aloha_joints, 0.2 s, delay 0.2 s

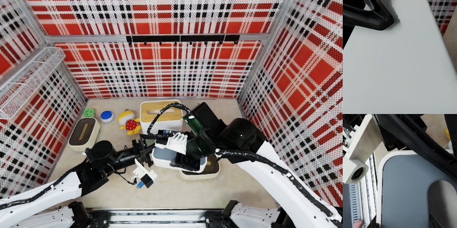R joints 45 73 92 -79 -21 -31, 152 -74 325, 10 59 -80, 99 -17 0, 47. L joints -49 64 36 28 20 91, 199 -25 307, 34 -94 0, 1 1 -100, 94. Camera -53 -65 795, 64 0 -77, -1 -100 -1
[-0.861, 1.110, 0.626, 0.484, 0.355, 1.582, 0.99, 0.777, 1.269, 1.610, -1.386, -0.360, -0.539, 0.49]

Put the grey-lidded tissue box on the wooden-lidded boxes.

[-0.861, 1.112, 0.626, 0.493, 0.347, 1.582, 1.00, 0.777, 1.269, 1.610, -1.384, -0.361, -0.539, 0.01]
